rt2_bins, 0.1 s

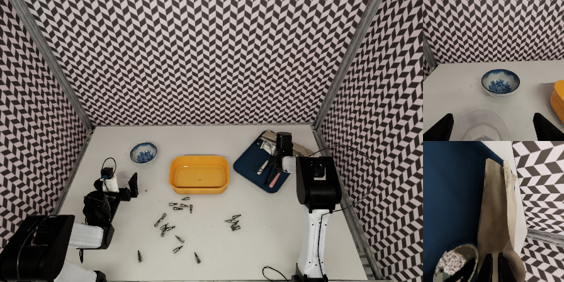R 577 -357 34, 79 -24 -57, 48 -34 81, 8. L 373 293 130, 99 -7 -15, -7 -100 1, 93. Camera -101 -35 882, 65 -1 -76, -1 -100 -1

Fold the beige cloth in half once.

0 127 129 127 129 129 128 255 128 128 128 128 128 128 0
